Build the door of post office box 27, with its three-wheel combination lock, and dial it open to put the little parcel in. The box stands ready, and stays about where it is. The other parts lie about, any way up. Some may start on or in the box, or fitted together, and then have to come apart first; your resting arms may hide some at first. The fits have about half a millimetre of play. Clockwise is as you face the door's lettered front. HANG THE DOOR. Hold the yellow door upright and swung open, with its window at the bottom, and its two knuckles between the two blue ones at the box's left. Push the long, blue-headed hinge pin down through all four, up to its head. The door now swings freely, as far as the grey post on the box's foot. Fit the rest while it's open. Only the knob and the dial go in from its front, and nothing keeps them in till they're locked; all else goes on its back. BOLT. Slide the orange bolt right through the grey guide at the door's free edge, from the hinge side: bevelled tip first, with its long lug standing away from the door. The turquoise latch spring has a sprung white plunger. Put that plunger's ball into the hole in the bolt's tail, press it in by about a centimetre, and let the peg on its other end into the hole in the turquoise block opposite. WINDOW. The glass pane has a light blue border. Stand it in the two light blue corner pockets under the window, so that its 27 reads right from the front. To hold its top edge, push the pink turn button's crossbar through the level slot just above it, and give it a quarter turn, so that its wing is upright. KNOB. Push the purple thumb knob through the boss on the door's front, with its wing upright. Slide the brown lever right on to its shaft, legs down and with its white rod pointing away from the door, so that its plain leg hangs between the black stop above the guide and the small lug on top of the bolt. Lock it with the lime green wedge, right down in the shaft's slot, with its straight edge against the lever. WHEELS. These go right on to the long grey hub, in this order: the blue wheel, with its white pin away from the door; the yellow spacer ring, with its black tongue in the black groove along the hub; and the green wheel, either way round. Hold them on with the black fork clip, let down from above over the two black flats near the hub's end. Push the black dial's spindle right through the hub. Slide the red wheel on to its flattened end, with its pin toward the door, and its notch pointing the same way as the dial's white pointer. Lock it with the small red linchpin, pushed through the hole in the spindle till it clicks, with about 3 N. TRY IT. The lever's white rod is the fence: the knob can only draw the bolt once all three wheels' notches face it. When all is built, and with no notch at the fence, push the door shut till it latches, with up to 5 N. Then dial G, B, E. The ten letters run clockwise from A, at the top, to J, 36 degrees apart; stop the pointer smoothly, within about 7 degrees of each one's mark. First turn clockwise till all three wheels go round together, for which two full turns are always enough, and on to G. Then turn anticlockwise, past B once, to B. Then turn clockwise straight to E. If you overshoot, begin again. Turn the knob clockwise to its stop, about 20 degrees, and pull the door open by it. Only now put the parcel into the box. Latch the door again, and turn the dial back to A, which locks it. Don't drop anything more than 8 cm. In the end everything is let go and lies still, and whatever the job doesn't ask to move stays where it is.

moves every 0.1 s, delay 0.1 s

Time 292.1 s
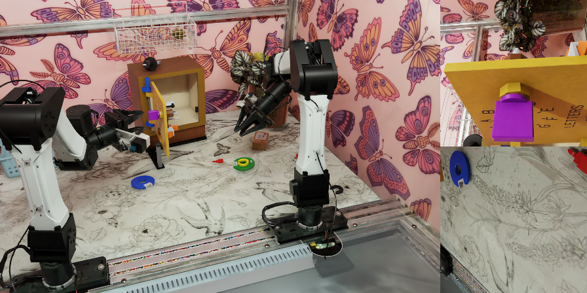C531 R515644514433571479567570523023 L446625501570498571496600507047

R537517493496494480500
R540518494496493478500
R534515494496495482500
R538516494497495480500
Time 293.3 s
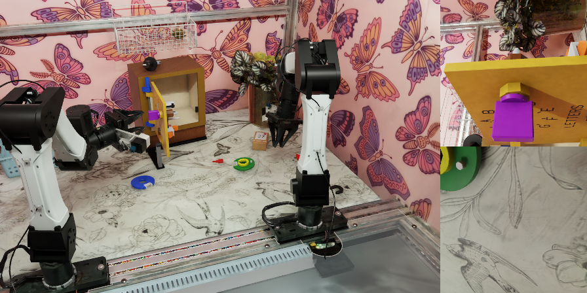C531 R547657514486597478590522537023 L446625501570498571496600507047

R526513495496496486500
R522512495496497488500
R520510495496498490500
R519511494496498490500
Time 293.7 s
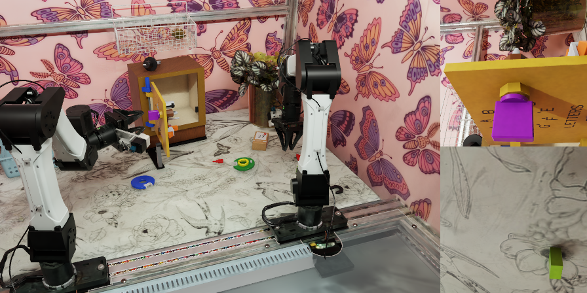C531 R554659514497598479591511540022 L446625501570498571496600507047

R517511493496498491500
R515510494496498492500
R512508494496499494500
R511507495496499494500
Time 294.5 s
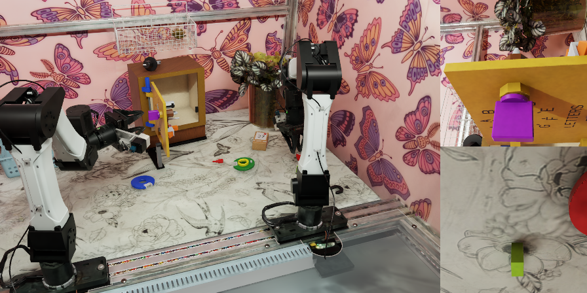C531 R561662514510598481591499542022 L446625501570498571496600507047

R504506493495500498500
R503505493495500498500
R502505492494500499500
R502504492494500499500
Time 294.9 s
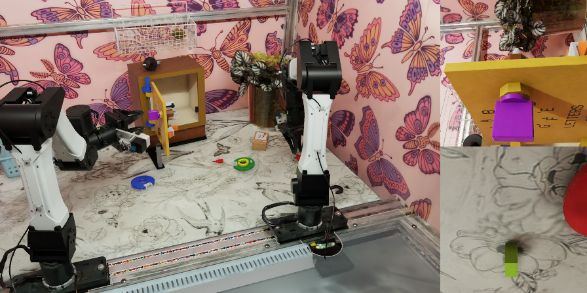C531 R561663514511598481591498542022 L446625501570498571496600507047

R501504492495500499500
R501502493496500499500
R501500494497500500500
R500500495
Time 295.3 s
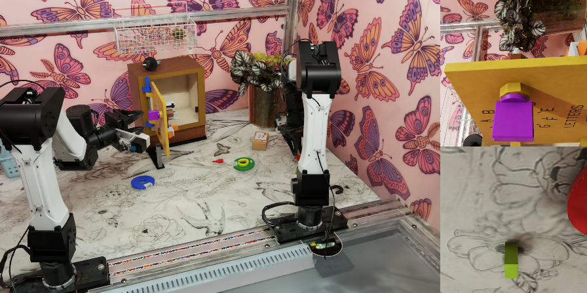C531 R562664513511597479590499543022 L446625501570498571496600507047

R500500497
hold
hold
hold
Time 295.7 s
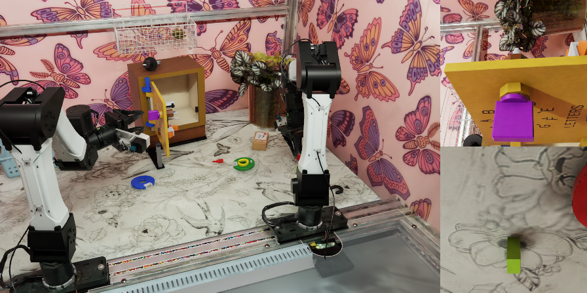C531 R562664512512597477591499543022 L446625501570498571496600507047

hold
R500503500
R500507499
R501515497
R501520498
R501517502
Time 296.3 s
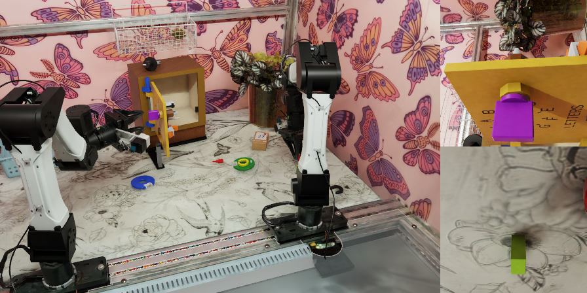C531 R562667509511596473591501542022 L446625501570498571496600507047

R501516506504499500500
R501514508504499500500
R501515506504499500500
R502514505504499500500
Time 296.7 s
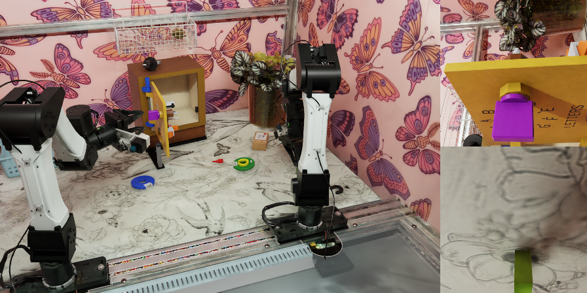C531 R562671508511596473590501543022 L446625501570498571496600507047

R502512505504499500500
R502511507504500500500
R501510507504500499500
R501509507504500499500
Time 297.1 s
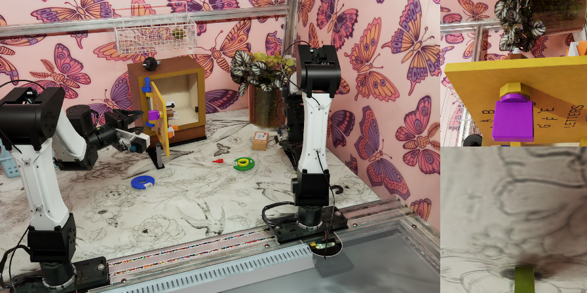C531 R563674507511596473590502543022 L446625501570498571496600507047

R501507506504500499500
R501507507504500499500
R501505507503500500500
R501504506
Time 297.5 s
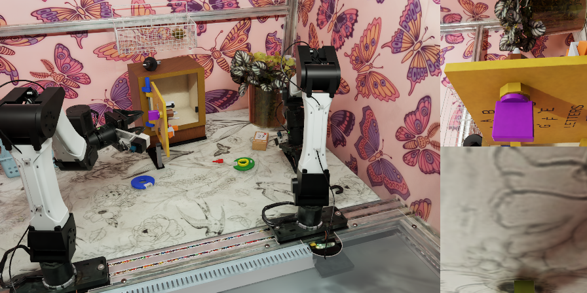C531 R563676507511596474590501543022 L446625501570498571496600507047

R501502506
R500501507503499500500
R500501506503499500500
R500501506503500500500
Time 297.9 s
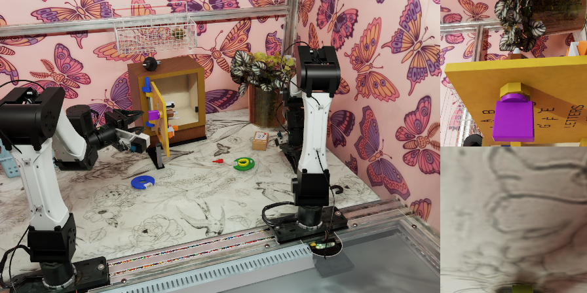C531 R563677507511596474590501543022 L446625501570498571496600507047

R500501506503500499477
R500501504502500499477
R500500502501500499491
R500500501500500500491
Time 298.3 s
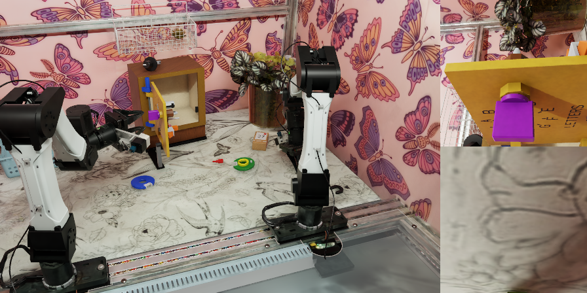C531 R563677509511596476590500543009 L446625501570498571496600507047

R500500500500500500491
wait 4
R500496500 L503499500500498500500
R500491500 L506498499500496500500
R495483500501499502491 L510497498500492500500
R491475501501497504491 L514496497500488500500
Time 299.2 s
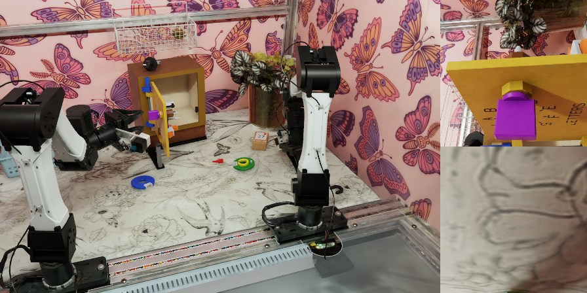C531 R563677509511596476590500543009 L446625501569498572496600507047

R482466502504495508491 L516497497499483500500
R475459504506492512491 L514497499499478500500
R465460502507489517491 L511499500498475500500
R459463500507487520491 L507501502497472501500
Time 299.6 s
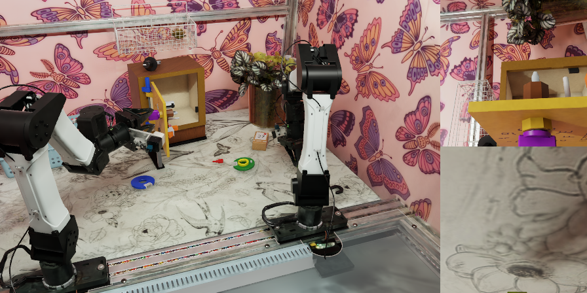C531 R559669510506598481587504548009 L455621497559495581495599510047

R455466499508485523491 L504502503497471501500
R453466500508484524491 L503502502497470501500
R452465501509484525491 L502501502497470502500
R452465502509484525491 L502497501498470502500
